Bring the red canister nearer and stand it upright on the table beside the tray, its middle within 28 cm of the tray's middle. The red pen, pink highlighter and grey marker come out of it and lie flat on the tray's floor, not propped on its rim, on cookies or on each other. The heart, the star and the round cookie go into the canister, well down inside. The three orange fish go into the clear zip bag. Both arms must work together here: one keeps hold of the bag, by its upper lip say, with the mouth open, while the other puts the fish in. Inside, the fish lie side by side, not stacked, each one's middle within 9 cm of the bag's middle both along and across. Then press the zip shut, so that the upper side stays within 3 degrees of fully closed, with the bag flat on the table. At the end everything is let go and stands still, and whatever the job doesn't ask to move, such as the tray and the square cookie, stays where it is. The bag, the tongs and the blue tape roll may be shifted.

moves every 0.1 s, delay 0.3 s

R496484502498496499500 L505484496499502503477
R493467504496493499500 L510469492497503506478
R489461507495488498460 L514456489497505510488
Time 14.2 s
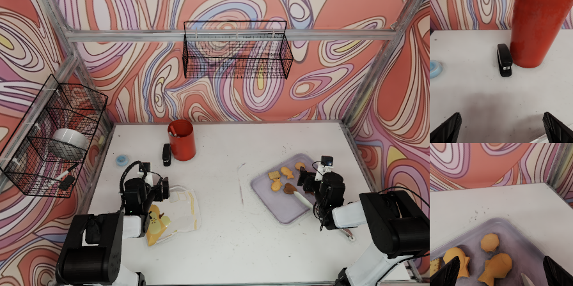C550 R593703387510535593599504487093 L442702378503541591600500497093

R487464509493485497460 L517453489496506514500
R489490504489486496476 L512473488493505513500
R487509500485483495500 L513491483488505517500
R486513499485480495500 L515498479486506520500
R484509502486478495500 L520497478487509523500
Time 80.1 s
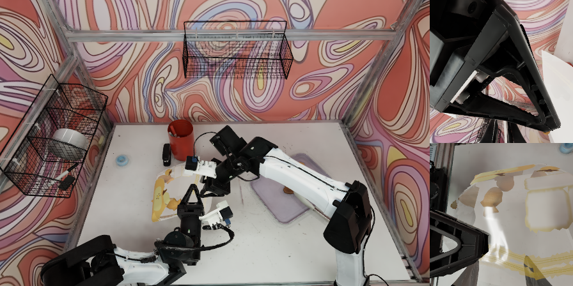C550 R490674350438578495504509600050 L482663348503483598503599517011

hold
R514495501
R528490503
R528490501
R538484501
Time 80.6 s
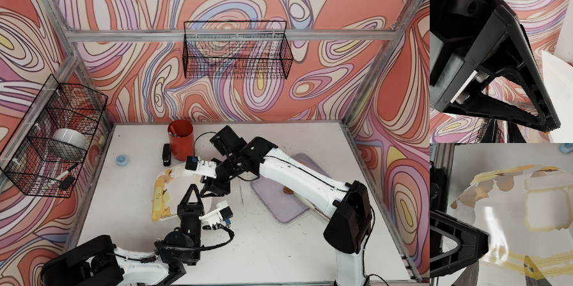C550 R490674350438578495504509600050 L482663348503483598503599517011

R541479499502498500500
R535481497502497500500
R537491498502498499489
R539503497502497498489
R541509497501498497494
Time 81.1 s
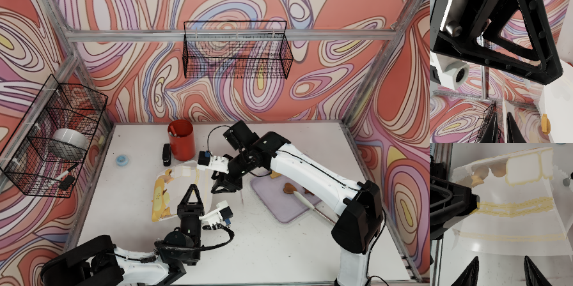C550 R502671353439579496506510599050 L482663348503483598503599517011

R542510501503498497500
R541510501504497498500
R540511501505497498500
R539512502505497498500
R537511504506497498500
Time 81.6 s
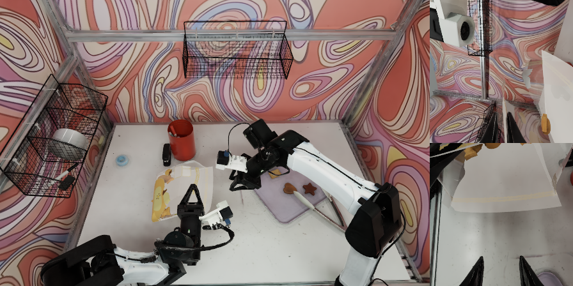C550 R516676355443582496507510599040 L482663348503483598503599517011

R535511504506497498500
R526506502506497499500
R522504501506497499500
R520502501506497499500
R520503501505498498500
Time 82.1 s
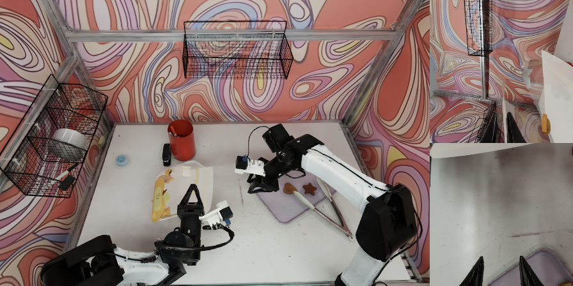C550 R530684357446584497508508599040 L482663348503483598503599517011

R519502501504499498500
R517502500504499498500
R516501499504499498500
R515500499504499498500
R514500500504499498500
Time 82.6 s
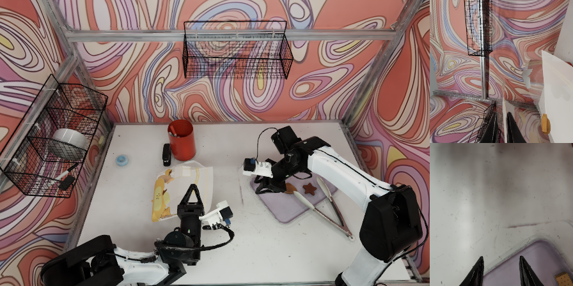C550 R535687358447585499507506600040 L482663348503483598503599517011

R514500500503499498500
R514500499503499498500
R511499498503499498500
R509499496502499498500
R507497496
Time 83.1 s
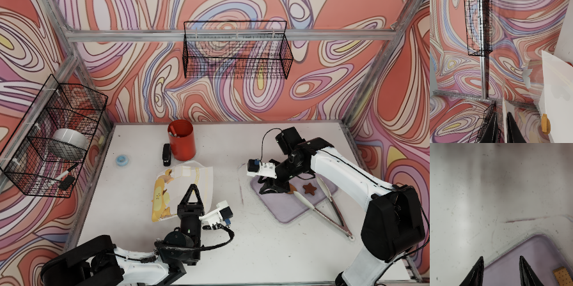C550 R539688359447585500507504600040 L482663348503483598503599517011

R507497496
R507497496
R507496496
R506496497
R504498498
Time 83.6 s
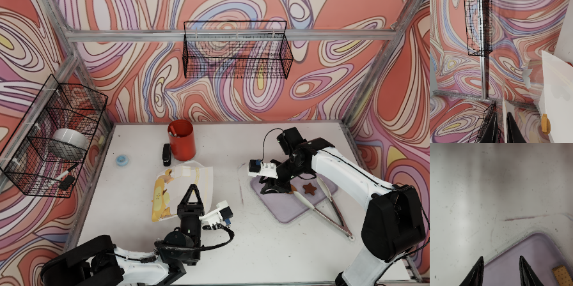C550 R540689359448585500506503600040 L482663348503483598503599517011

R502501498
R501502498
R501502498
R500501499
R500501499
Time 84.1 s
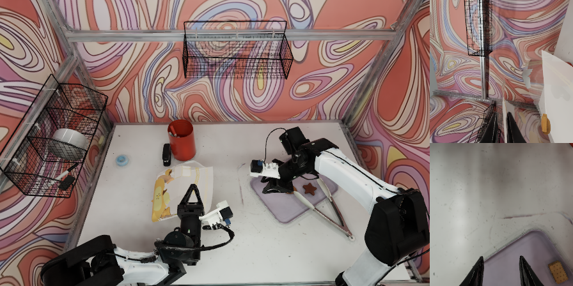C550 R541687359448586502506501600040 L482663348504483598503599517011

hold
hold
hold
L503513501498501503490
L505527503495502506490
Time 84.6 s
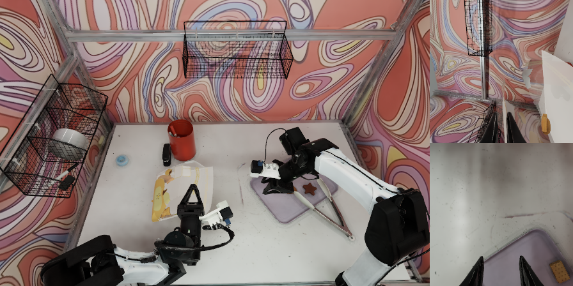C550 R541687358449586502506501600040 L482663348504483598503599517011

L507539503492502509490
L507541503492502509490
L507540503492502508490
L506540503492502508490
L505535503493502507490
L504530502495501505490
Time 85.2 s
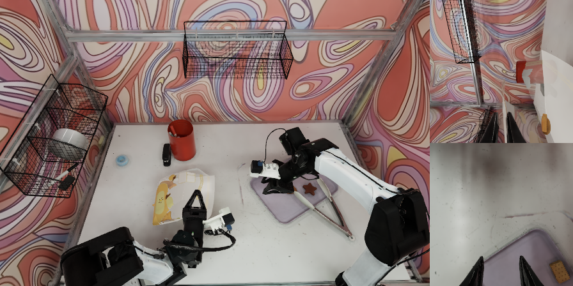C550 R541687358449586502506501600040 L485677349508494599491599507011

L503524502496501504490
L501514502
L500508502499500500490
L499507503499499500490
L499510503498499501490
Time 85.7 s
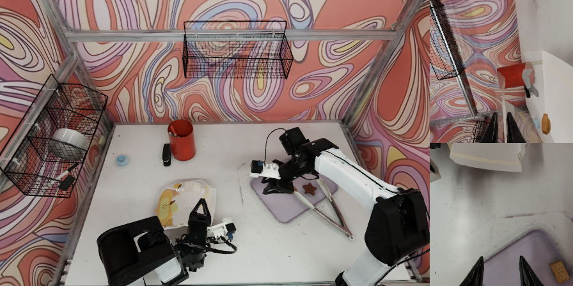C550 R541687358449586502506501600040 L487690349512504599480598498011

L499509503
L499508503499498501490
L499508504499498501490
L499506504499498501490
L499504504
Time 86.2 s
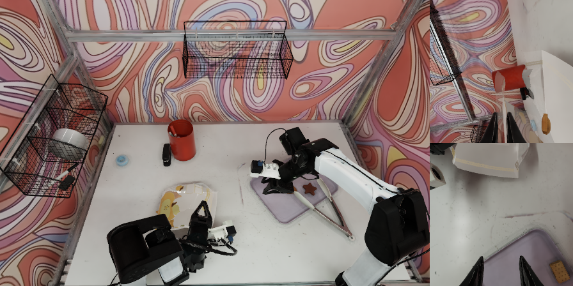C550 R541687358449586502506501600040 L488695349514508599477597496011

L498502504
L498501504
L498499504501497499490
L498497504501497499490
L497498504501497499490
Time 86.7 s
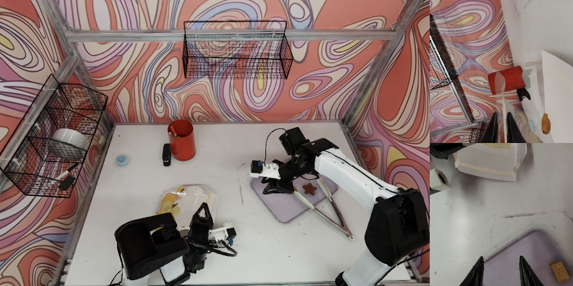C550 R541687358449586502506501600040 L488697349514510599475597494011

L496498503501497499490
L497498503
L498499502
L498499501
L498500500
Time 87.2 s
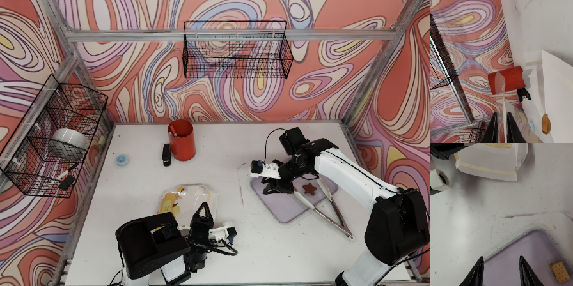C550 R541687358449586502506502600040 L489697350513509599476597494011

L498500500
hold
hold
hold
hold
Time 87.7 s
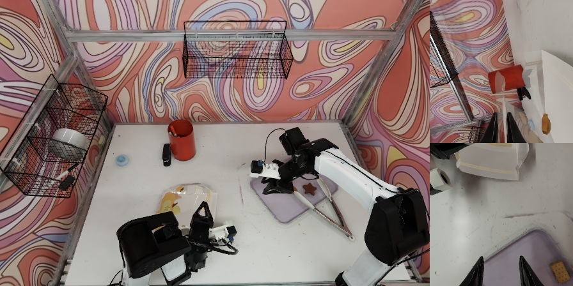C550 R541687358449586502506502600040 L488697350512509599477597494011

hold
L500500500500500500520
L500500500500500500520
L500500500500500500516
hold
hold
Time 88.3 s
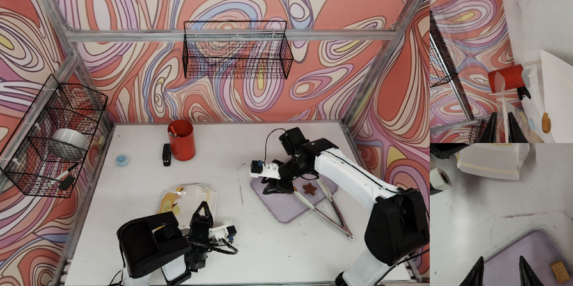C550 R541687358449586502506502600040 L488697350512509599477597494029

hold
L500503498495499497521
L500506496491497495521
L500507494488495492511
L500511493485494492500
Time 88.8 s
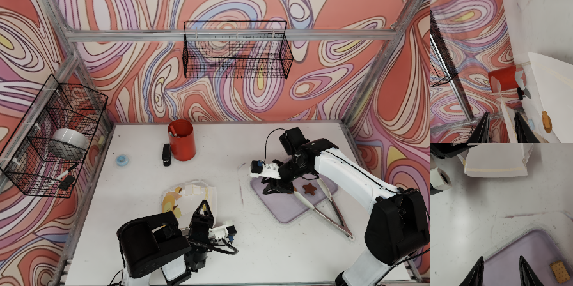C550 R541687358449586502506502600040 L488697350512509599477597494039

L499518490483495493500
L497522489482495494500
L496523489481495496511
L496522490480495497511
L496519491479497499506
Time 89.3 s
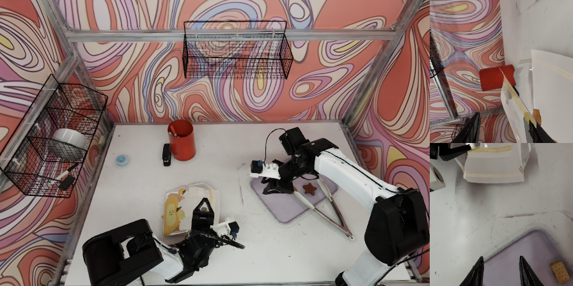C550 R541687358449586502506502600040 L489697349508521597492598479050

L497519491478499501500
L496519490477500502500
L495519491477500503500
L494509483477501503500
L494499475477501503500
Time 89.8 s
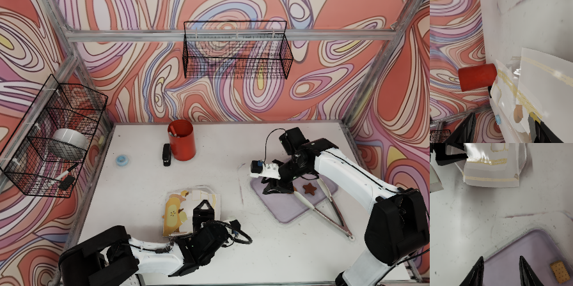C550 R541687358449586502506502600040 L489701347505541591498591459060

L494482473479501501500
L492473474481500501500
L490481477484500502500
L488482487486499501500
L486481497488499500500
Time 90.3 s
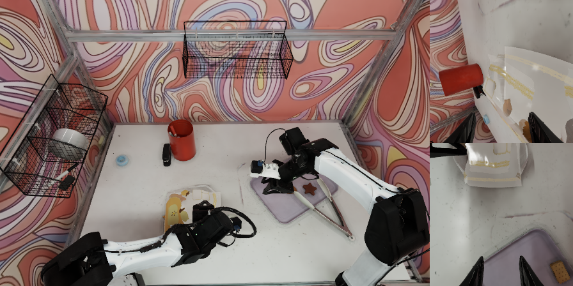C550 R541687358449586502506502600040 L490695344506559581501581441060

L488471506489498497500
L489467515490496491472
L491470519489496488472
L492482513489499491485
L495487515488499489500
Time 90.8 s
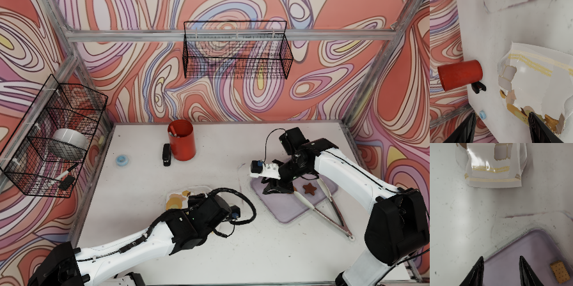C550 R541687358449586502506502600040 L487684347506567574511574433048

L497491518486499487500
L496489526485497483500
L497486527485496480500
L500485526485496478500
L502486524485496477500
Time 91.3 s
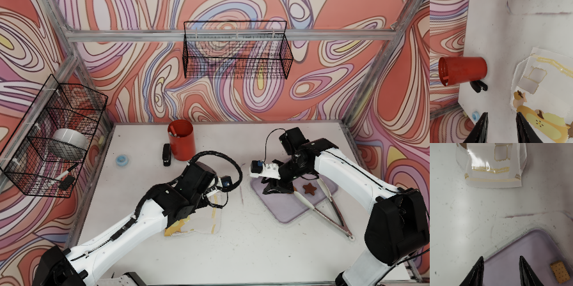C550 R541687358449586502506502600040 L482675359510572568531563429033

L502487524485496477500
L502487524485496477500
R486504499500501498500 L503490521486496479500
R472508497500501497500 L504493518487497480500
R460512496500502495500 L504496516487498482500
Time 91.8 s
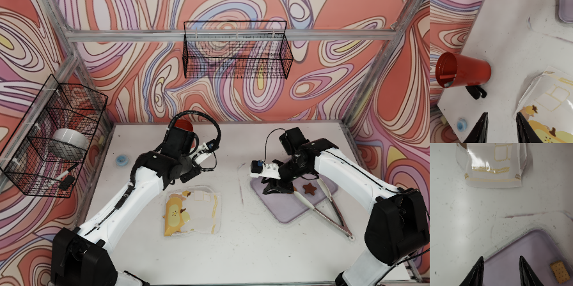C550 R541687358449586502506502600040 L479668376522576561554543428033

R469510499501503496500 L505497508489499486500
R471509503502505495500 L503500512490499487500
R470509505503506494500 L502504517490499487500
R462511504503506493500 L499505527490498486500
R469509502502504495500 L500506518492499489500
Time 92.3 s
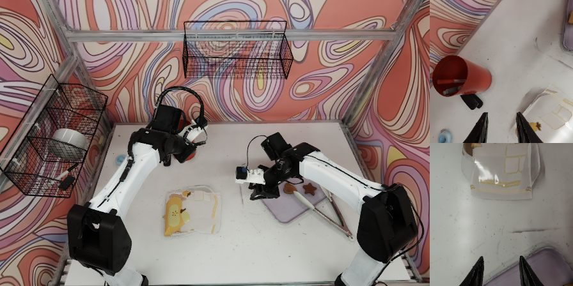C550 R529691355451587498504504600040 L478666387532576556566525429033

R471509503502505495500 L502508517492500490500
R470509504503506495500 L503507519493500490500
R465510504503506494500 L501507527494500489500
R470510501503505495500 L500509519494500491500
R475508502503505495500 L501509513494500492500
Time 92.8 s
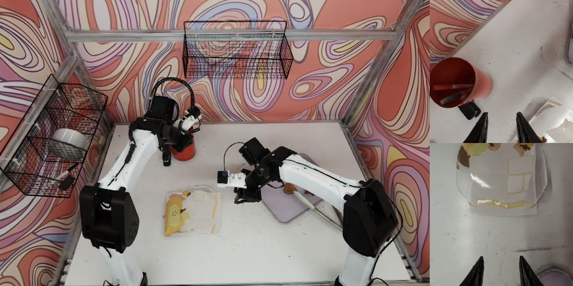C550 R516695355457590500508504600040 L475669399538576553572512431033

R481506504503505496500 L503505510495501492500
R481505505503505496500 L504502511495501492500
R484506503502504496500 L502504509495501493500
R486506501502503496500 L503505505495501494500
R490505501502503496500 L504505501494502495500
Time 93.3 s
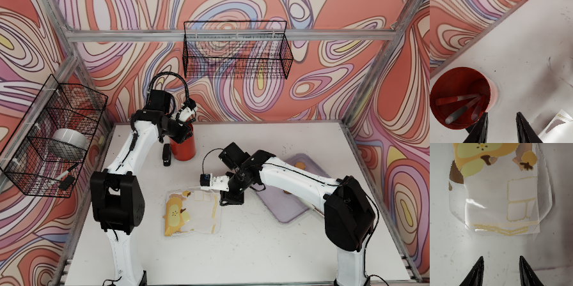C550 R505698354460592501510503599040 L473673410542574553575505434033

R493504501502502496500 L504503500495502495500
R493504500502502496500 L504503500495502495500
R493504500502502496500 L503504499495502496500
R493505499501502496500 L503505500495502496500
R495504500501502497500 L503504498495502496500
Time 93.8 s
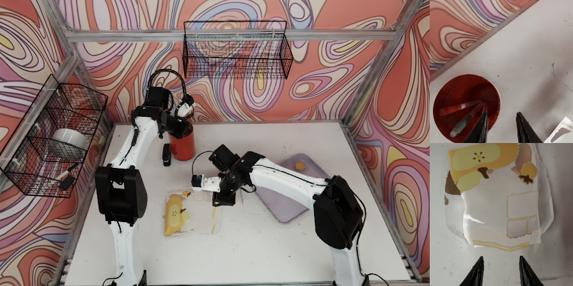C550 R499700354462592502512502599040 L472674414543574552576501435033

R498503500501502497500 L504503495496502496500
R501502501502501497500 L504502493496502497500
R501502501502501498500 L505501493496502497500
R501502501502501498500 L505501493496502497500
R500502501502501498500 L505501493496502497500
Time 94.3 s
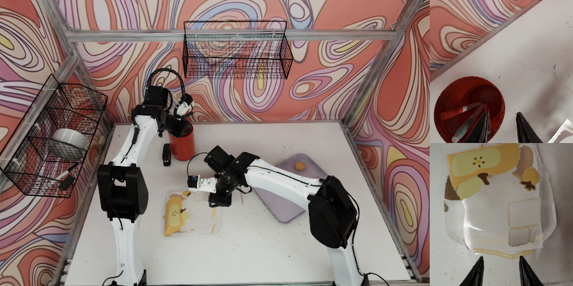C550 R497700353463593502513503599040 L472675416544574551576500435033

R500502500 L504501494497502498500
L503501496
L501501498
hold
hold
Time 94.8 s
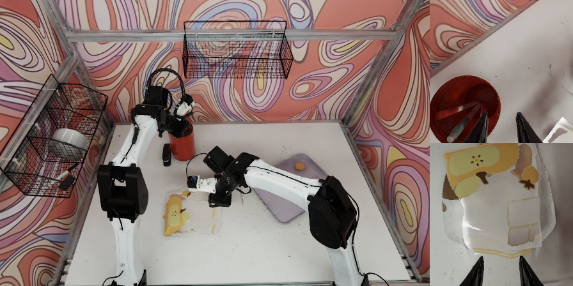C550 R497701353465593504513501599040 L473675414546574549575496434033

hold
hold
R503514499 L501511507
R506528497 L502522513
R507534497 L504530517
R504528500 L506532517
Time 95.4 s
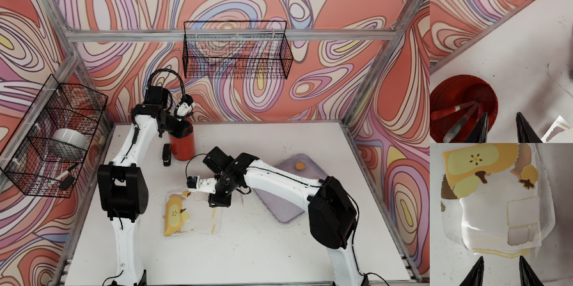C550 R497701353465593504514500599040 L473675414547574548575495434033

R498520504502501503500 L509529515
R497521504502500502500 L512527513
R498525503 L509519510
R499526503 L508513506
R501519502 L505507502
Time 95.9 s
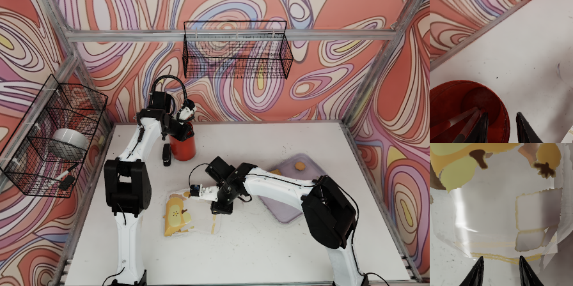C550 R499712352466594504514501599040 L474686420547574547575495434033

R501510502 L504504501
R501504502 L503504500
R502505501 L503504500
R503505500 L503503499
R503505499
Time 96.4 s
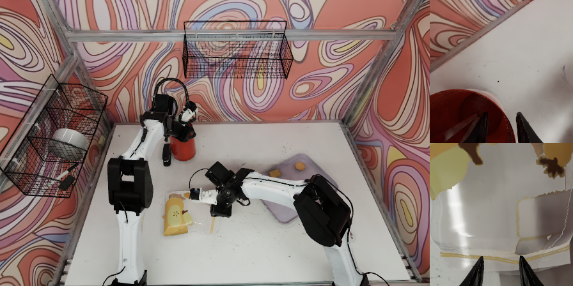C550 R499718352465594504514501599040 L475689421547574548575495434033

R503505498 L500500500501499500492
R504504498 L499498501501499500492
R504504497 L499497500501500500484
R504504497 L498497498499500500488
R504504497 L499497498500500500494
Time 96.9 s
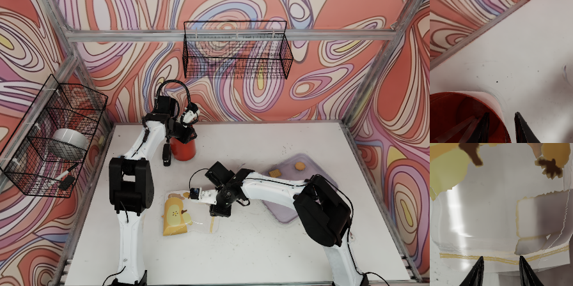C550 R498718353464593505514500599040 L476691422547574549575496434026

R505504497 L499497498
R505504497 L499497498
R505504497 L499497498
R505489497 L499497498
R505474497 L500497498
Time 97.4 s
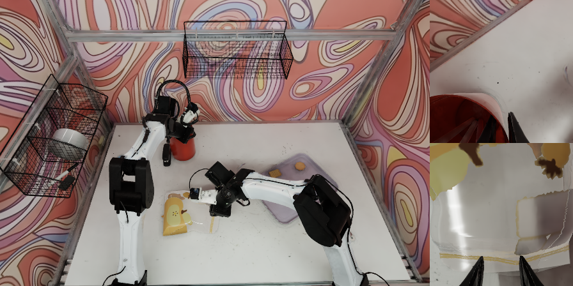C550 R498718353464593505514500599040 L476691422547574549575496434015

R504466498 L499497498
R506452501500501500492 L500497498500500500494
R506441504502501502492 L500497499500500500494
R507440504502501503488 L501498500500500500490
R519445510502502503491 L501499501501501499491
R532455513502503503495 L501499501501501499495
R541462514501504503500 L501499501501501499495
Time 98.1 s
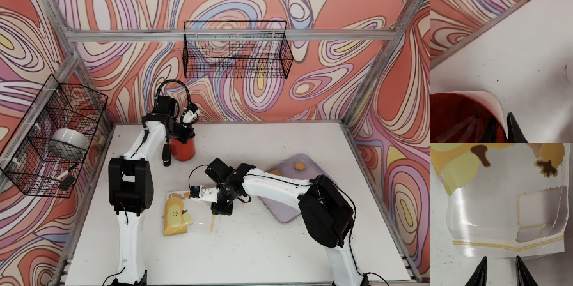C550 R500709352467594503514502599028 L476690421546575548575496434013

R544467512501503503500 L502499501500501499495
R542470509501502503500 L502499501
R540472508501501503500 L502499501
R527476504500499503500 L502499501
R527476504500499504500 L502499501
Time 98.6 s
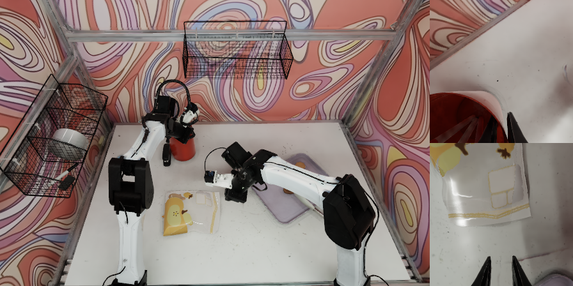C550 R515700359467594507522500598024 L476690421546575548575496434013

R530476504500500504500 L502499501
R538474506501501504500 L502499501
R528475504501500504500 L501499502
R527475504501500504500 L500500503
R529476503501499504500 L499500504
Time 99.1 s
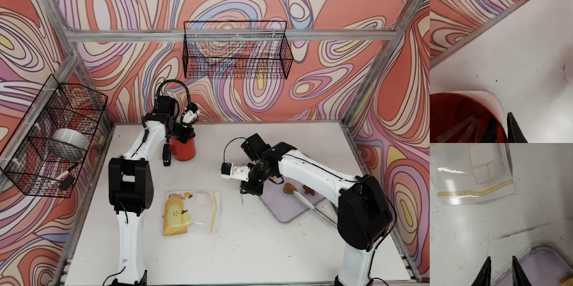C550 R528697364467594508526501597024 L476690420547574547575495434013

R536475505501500504500 L499501504
R529476503501500504500 L499502504
R528476502501500504500 L499502503
R528476502501499504500 L499502503
R534474505501500505500 L499502503
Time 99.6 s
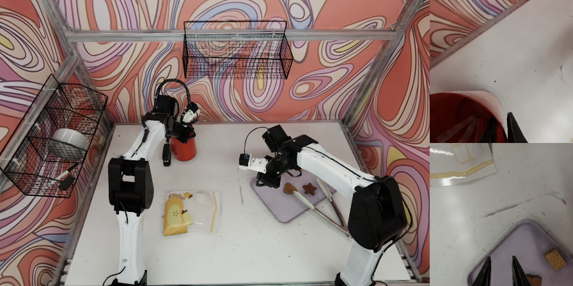C550 R542693369466594511531500595024 L477689420548574547574494434013

R527474504502500504500 L498502503
R526471505503500505500 L498501503
R526468506504499505500 L499500502
R529466507504500505500
R525469507504500504500
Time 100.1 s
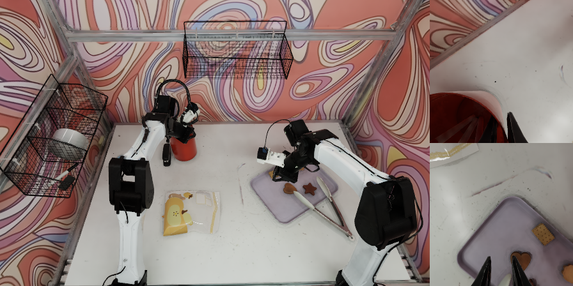C550 R555692372467594510534502594024 L477690421548574547575495434013

R520472503503499504500
R515475501502498504500
R514476501502499504500
R514479502501500504500
R510482500501499504500
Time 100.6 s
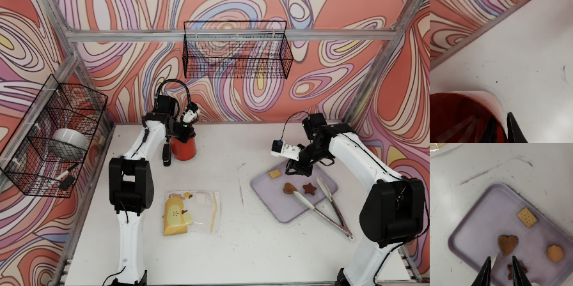C550 R565687376465593513537501593024 L476690421547574548575495434013

R507484499500499504500
R506486499500499504500
R506486500500499503500
R506487501500499503500
R505486501500499503500
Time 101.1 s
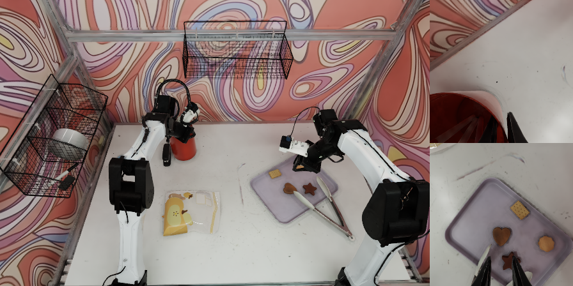C550 R571684377465592514538500592024 L476690421547574548575495434013

R503487499500499503500
R500488498500499504500
R498488497500499504500
R498488498500499504500
R498489498500499503500
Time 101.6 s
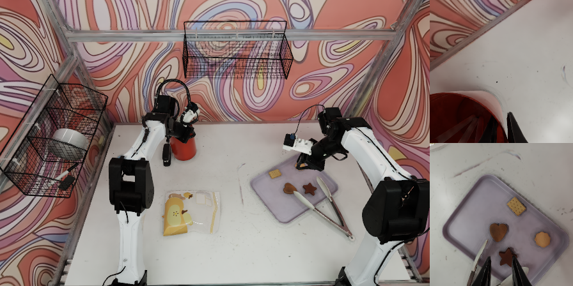C550 R574684378465593514538500592024 L476690421547574548575495434013

R498489498501499503500
R498490498
R499493498
R499494499
R500495500
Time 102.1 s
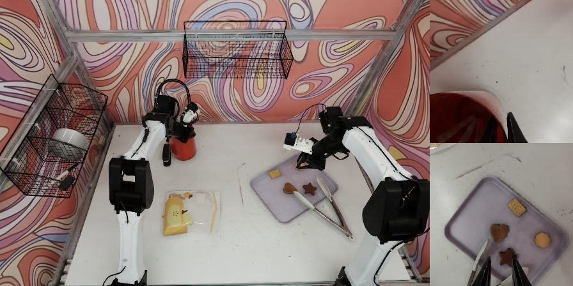C550 R573683378463592514538501593024 L476690421547574548575495434013

R500497500
R500497500
R500497500
R501497500
R501497500
R500498500
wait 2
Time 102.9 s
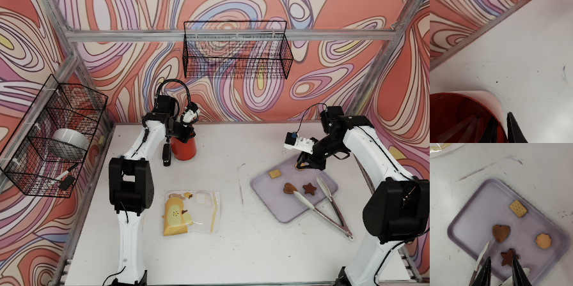C550 R573681378462591514537502593024 L476690421547574548575495434013

hold
hold
L500492499
L500484499
L505475491500503500490
L510472482499505500490
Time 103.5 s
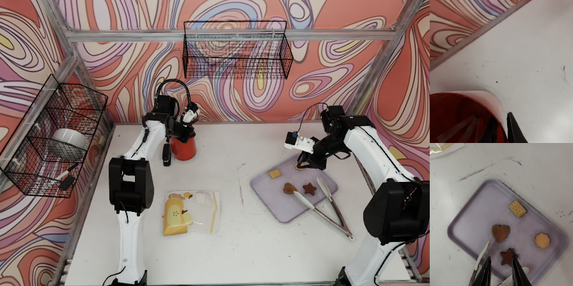C550 R573681377462591514537501593024 L476689421547574548575495434013

L514473470498508500490
L520466463498511500490
L525458457501514500490
L526456454503515499490
L521464461503513499490
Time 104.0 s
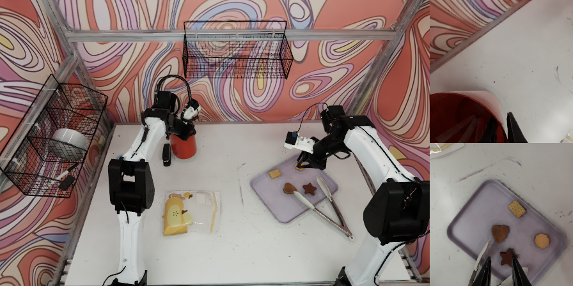C550 R573681378462591515537501593024 L479684418548576545573494432013

L520474458501513499490
L520482457500514499490
L519487457498513499490
L522485454499515499490
L524482453501516498490
